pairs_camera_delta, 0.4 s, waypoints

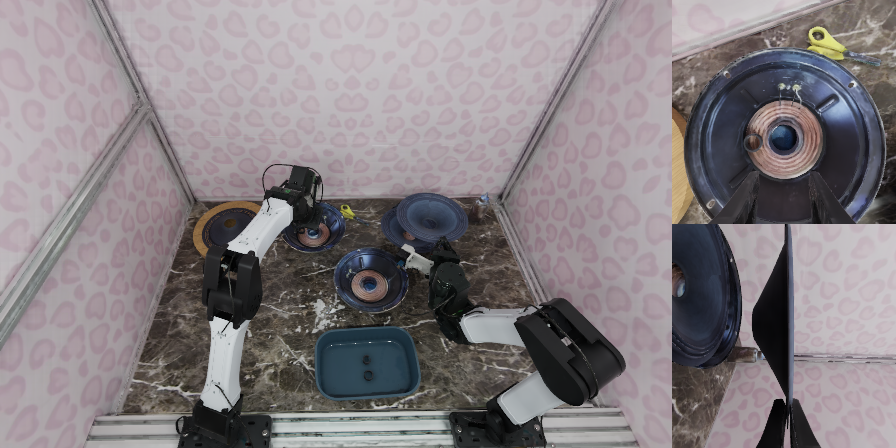R 284 49 884, 23 -71 66, 0 -68 -73, 2. L -79 -14 1007, 15 17 97, 95 23 -19, 37. Camera 906, 0 -64 -77

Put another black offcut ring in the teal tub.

R: position x=+0 y=+1 z=+0 rotation rx=+0.0 ry=+0.1 rz=+0.0 grip=-1 | L: position x=-15 y=+3 z=+22 rotation rx=+0.2 ry=-16.2 rz=-22.3 grip=+1
